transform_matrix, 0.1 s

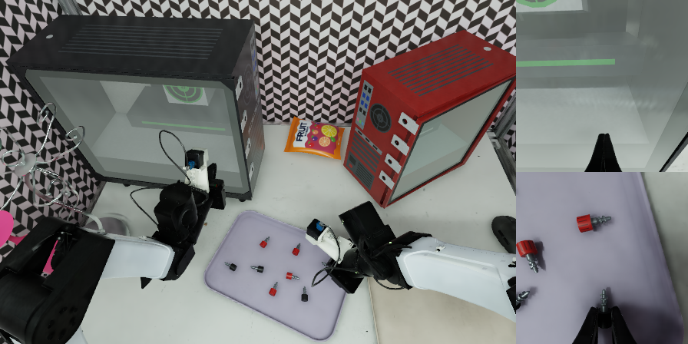R 293 -99 17, 26 38 -89, 80 -60 -2, 13. L 469 170 151, 98 -16 -12, -16 -99 0, 0. Camera 2 -2 725, 62 9 -78, 5 -100 -8
right matrix: 0.541 0.800 0.260 0.293 0.706 -0.600 0.376 -0.099 0.456 -0.020 -0.890 0.017; gripper: 0.013
left matrix: 0.123 -0.160 0.979 0.469 -0.020 -0.987 -0.159 0.170 0.992 0.000 -0.125 0.151; gripper: 0.000

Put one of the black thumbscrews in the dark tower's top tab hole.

right matrix: 0.533 0.796 0.288 0.307 0.693 -0.605 0.391 -0.080 0.485 -0.009 -0.874 0.024; gripper: 0.006
left matrix: 0.120 -0.158 0.980 0.472 -0.020 -0.987 -0.157 0.169 0.993 0.000 -0.122 0.152
